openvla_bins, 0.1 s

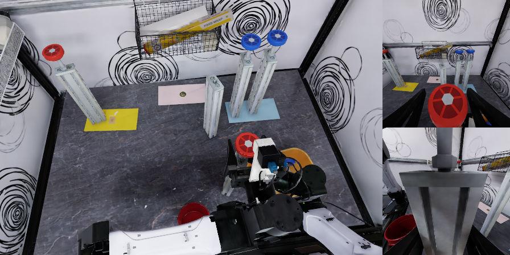R 128 110 667, -95 -27 13, 30 -84 45, 61. L 126 35 532, -12 -86 50, 99 -11 5, 77. Camera 865, -1 -50 -87

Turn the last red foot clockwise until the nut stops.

128 128 128 128 128 128 108 128 128 128 128 127 128 210
